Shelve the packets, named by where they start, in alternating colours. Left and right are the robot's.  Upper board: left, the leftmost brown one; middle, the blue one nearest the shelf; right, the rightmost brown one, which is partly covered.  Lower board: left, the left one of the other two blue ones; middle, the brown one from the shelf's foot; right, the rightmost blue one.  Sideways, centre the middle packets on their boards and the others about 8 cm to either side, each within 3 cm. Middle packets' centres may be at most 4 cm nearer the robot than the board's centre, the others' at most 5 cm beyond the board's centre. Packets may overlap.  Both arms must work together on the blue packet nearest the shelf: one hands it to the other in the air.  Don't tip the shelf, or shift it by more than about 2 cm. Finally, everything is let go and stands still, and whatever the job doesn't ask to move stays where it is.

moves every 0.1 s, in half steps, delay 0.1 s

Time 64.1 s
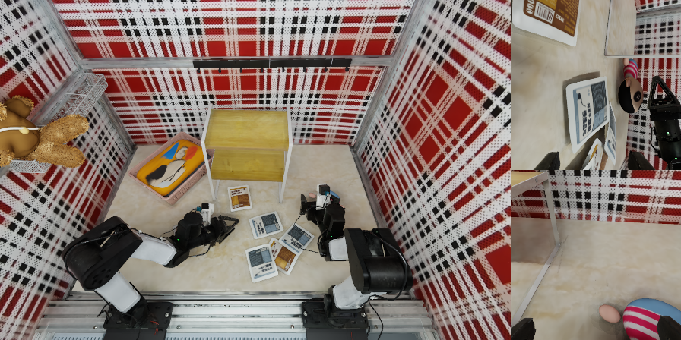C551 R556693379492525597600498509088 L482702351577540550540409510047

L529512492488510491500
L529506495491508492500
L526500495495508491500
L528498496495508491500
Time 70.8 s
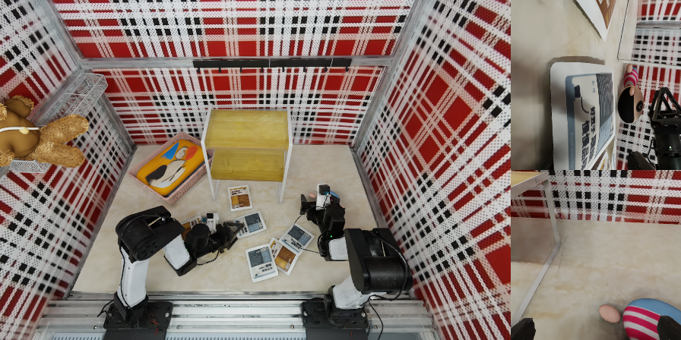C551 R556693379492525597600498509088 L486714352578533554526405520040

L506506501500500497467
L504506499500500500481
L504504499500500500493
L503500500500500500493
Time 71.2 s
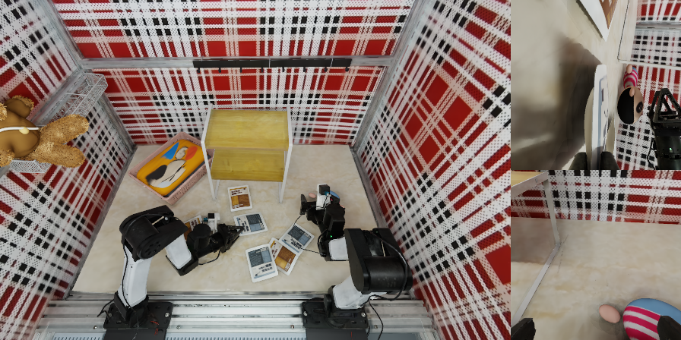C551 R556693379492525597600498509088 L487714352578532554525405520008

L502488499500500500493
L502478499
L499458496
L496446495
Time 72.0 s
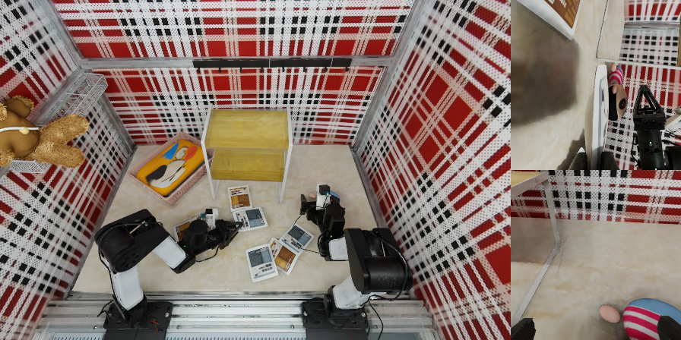C551 R556693379492525597600498509088 L487705352578530555524405518008

L500508497
L502504499
hold
hold
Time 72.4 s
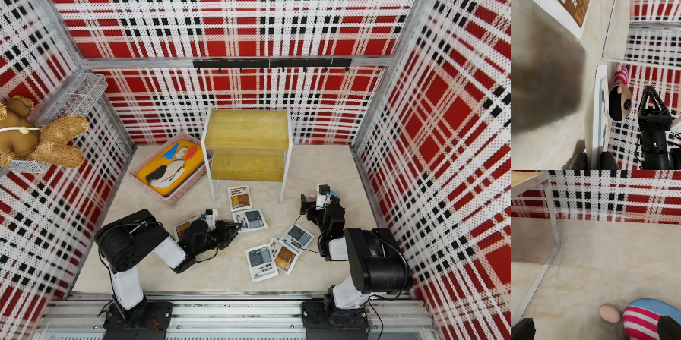C551 R556693379492525597600498509088 L486706352578532554525405520008

R499488488501494492494 L498472497502498499493
R496476475504490482494 L491442495502498496493
R493464465506484475500 L487414493504496495493
R489462460506482472494 L488402494505496494493
R486472460502482470494 L486414495502496499493
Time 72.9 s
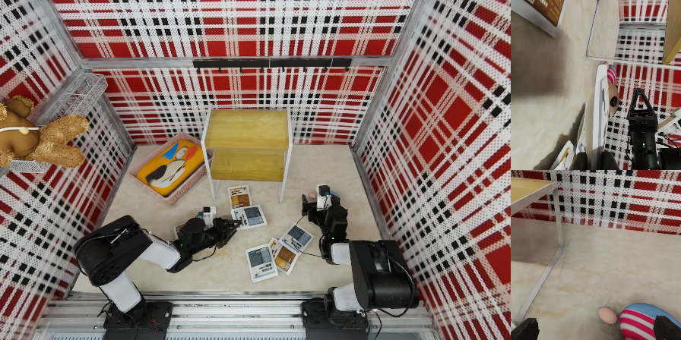C551 R556688376490522597599491512082 L485696351578528556522404517008

R481484459499480470500 L487430493497496502493
R484498467496484475500 L492456496495496504493
R480502468496484475495 L496446501498496501493
R479500466496484472495 L497438502497496500493
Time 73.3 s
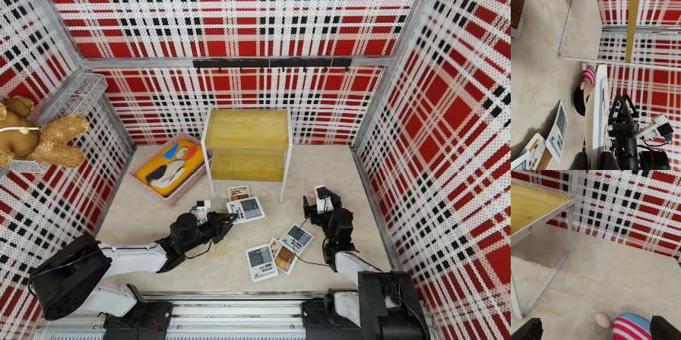C551 R554681371485519597595477519076 L483683350577526558520403516008

R475492461499482470500 L495416504500496497493
R478494469500486477500 L499422506
R472498471499484476494 L499424506502496499493
R470504468498484474494 L498430504500496500493
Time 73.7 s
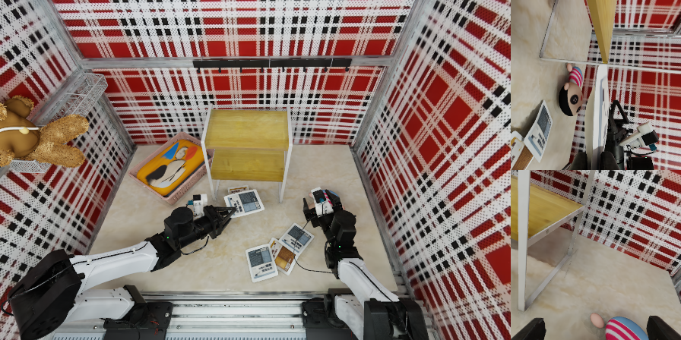C551 R552677367482517597591467523072 L483672350577523560518403515008

R466494463501482472500 L498414504
R475494471500486477500 L498422504502496496493
R474498472499486476494 L498422504502496496493
R471498472499486473494 L498426504500496497493
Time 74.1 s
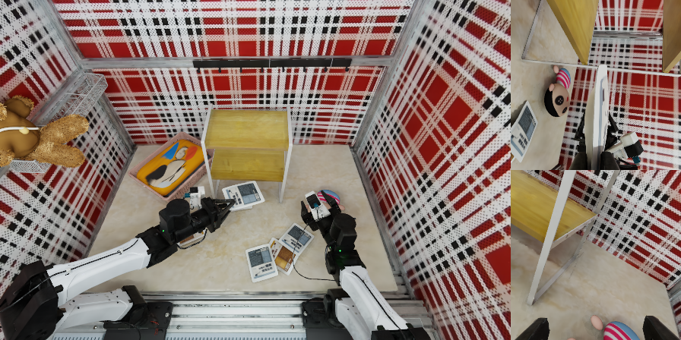C551 R548674363477517596585456528066 L483661350576522561516402514008

R465484469503484472500 L498408504502496496493
R477480477506488478500 L498418504505496496493
R472472477509488473494 L497446502
R464462473511484466494 L497480500
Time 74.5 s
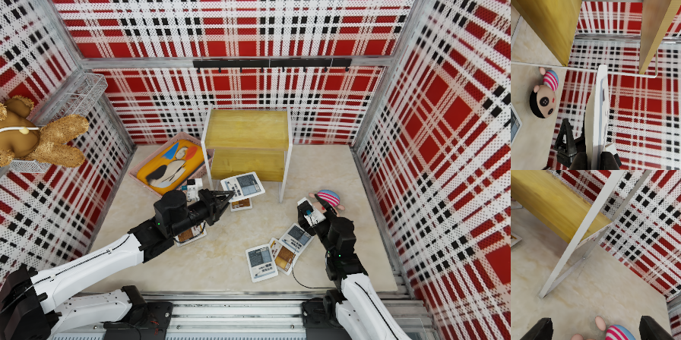C551 R543672358471518594577446534061 L483651351575520563514402514008

R449452464516480459492 L497490500
R452444461520480457495 L500484500
R451450462521482456492 L500480500
R453456466520484454494 L501478502
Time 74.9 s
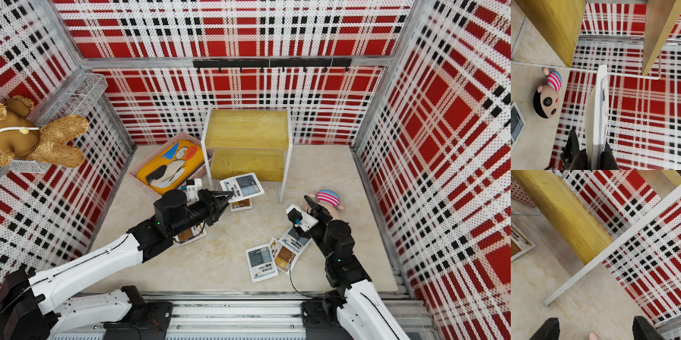C551 R534665352462515591562431537051 L482652351575523563516403516008

R451460467520484454500 L501478502505500496493
R453454468523486454500 L500484500
R452448471527486456500 L500490500
R452448474530488457500 L500494500
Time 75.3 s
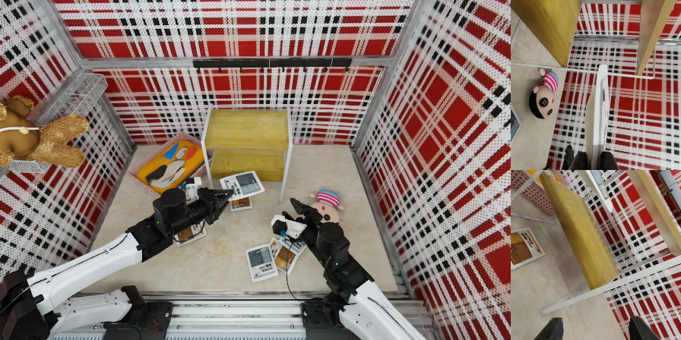C551 R523659346453515587541416536047 L482649351575521563515402514008

R451450480531488458500 L500496500
R448452482531488458500
R470460491523496472500
R472458497524496476500
